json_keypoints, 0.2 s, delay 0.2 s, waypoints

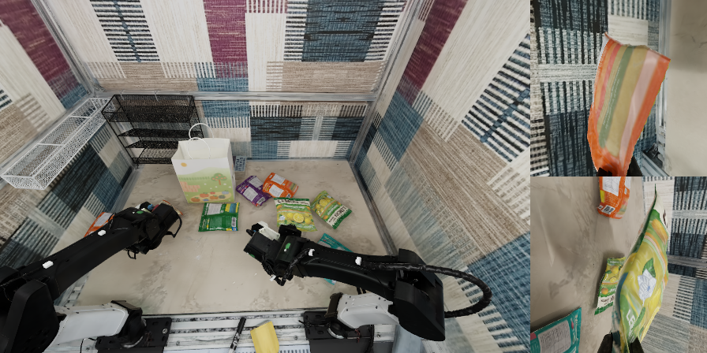R 246 -178 167, 83 -32 -46, 41 -20 89, 11. L 227 380 184, 28 86 -41, -3 -42 -90, 10. Camera -109 -69 807, 68 -3 -73, -4 -100 1
{"right": {"points": [146.1, -139.4, 221.5, 239.3, -175.0, 153.1, 251.9, -181.3, 180.4]}, "left": {"points": [193.1, 276.3, 234.0, 226.8, 373.7, 170.7, 227.6, 386.4, 197.9]}}

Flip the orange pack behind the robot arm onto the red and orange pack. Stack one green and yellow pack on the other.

{"right": {"points": [221.2, -206.9, 229.3, 316.5, -260.7, 178.1, 324.2, -265.0, 204.4]}, "left": {"points": [262.2, 299.2, 295.0, 301.4, 361.9, 199.4, 293.2, 383.9, 214.6]}}
